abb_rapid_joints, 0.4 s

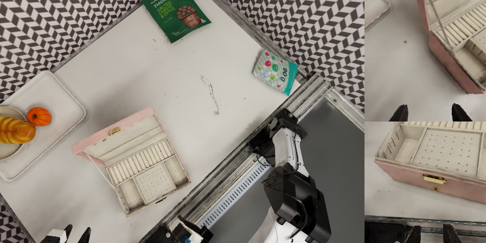R joints 104 132 112 -75 52 107, 21 146 109, 77 12 -62, 6 -99 -13, 21. L joints 49 73 55 -82 47 104, 199 347 167, 47 -57 -67, -76 -64 1, 44. Camera 155 17 752, 13 -13 -98, -67 -74 1
T_ROB_R: MoveAbsJ [104.2,132.4,111.8,-75.0,51.7,107.1], vmax, fine, tool0;
T_ROB_R: g_MoveTo 20.6;
T_ROB_L: MoveAbsJ [49.3,73.3,54.8,-81.8,47.1,103.9], vmax, fine, tool0;
T_ROB_L: g_MoveTo 44.4;

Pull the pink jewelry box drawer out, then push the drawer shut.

T_ROB_R: MoveAbsJ [104.7,133.2,112.2,-77.4,52.3,107.8], vmax, fine, tool0;
T_ROB_R: g_MoveTo 20.2;
T_ROB_L: g_MoveTo 44.1;
